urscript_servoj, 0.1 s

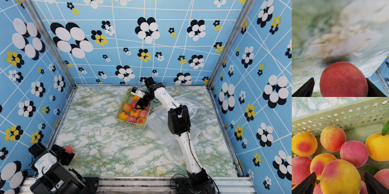R joints 23 146 135 -58 -31 -35, 486 4 83, 7 59 -80, 91 -37 -20, 79. L joints 55 57 19 -30 24 -106, 165 422 38, 52 4 -85, 34 90 25, 82. Camera -118 -50 904, 63 1 -77, 1 -100 0
servoj([0.4089, 2.5484, 2.3571, -1.0192, -0.5385, -0.6128]) # right
rq_move(37) # right
servoj([0.9567, 0.9995, 0.3402, -0.5291, 0.4232, -1.8416]) # left
rq_move(29) # left

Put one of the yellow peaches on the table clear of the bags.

servoj([0.4152, 2.5634, 2.3574, -1.0123, -0.5276, -0.5993]) # right
rq_move(61) # right
rq_move(27) # left
